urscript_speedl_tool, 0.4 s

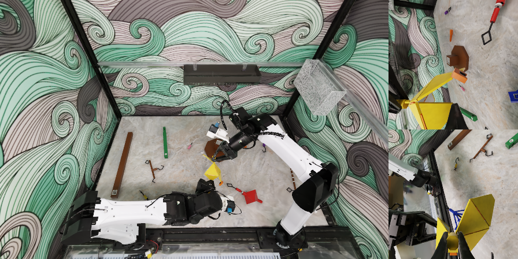R 87 615 378, -73 64 -24, 25 58 77, 12. L 72 678 304, 41 46 79, -19 89 -42, 0. Camera 876, 0 76 65, 100 -1 0

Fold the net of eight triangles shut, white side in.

speedl(in_tool([-0.001, -0.002, 0.000, 0.00, -0.01, 0.01]), a=5) # right
rq_move(255) # right
speedl(in_tool([-0.002, 0.001, -0.001, 0.00, 0.01, 0.01]), a=5) # left
rq_move(255) # left
